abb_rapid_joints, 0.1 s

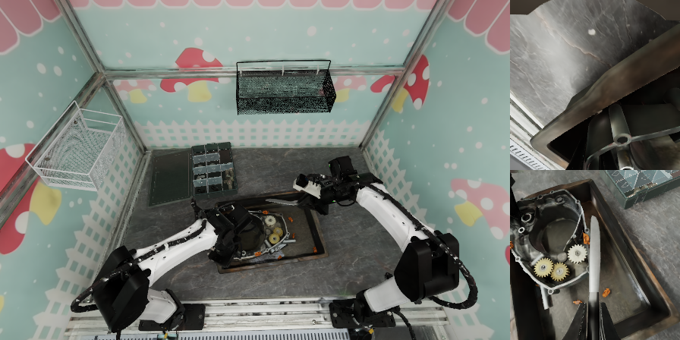R joints 12 91 73 -51 -40 -53, 318 -124 181, 14 69 -71, 96 -26 -7, 11. L joints -45 84 57 -62 3 -106, 166 131 83, -3 -5 -100, 88 -47 0, 8. Camera -86 55 886, 62 -2 -79, -1 -100 1
T_ROB_R: MoveAbsJ [12.1,90.7,73.5,-50.7,-40.0,-53.0], vmax, fine, tool0;
T_ROB_R: g_MoveTo 10.6;
T_ROB_L: MoveAbsJ [-44.8,84.3,57.4,-62.1,3.2,-105.8], vmax, fine, tool0;
T_ROB_L: g_MoveTo 7.9;

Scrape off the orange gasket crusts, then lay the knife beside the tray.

T_ROB_R: MoveAbsJ [13.2,103.0,86.3,-65.8,-45.6,-70.6], vmax, fine, tool0;
T_ROB_R: g_MoveTo 0.0;
T_ROB_L: g_MoveTo 0.0;
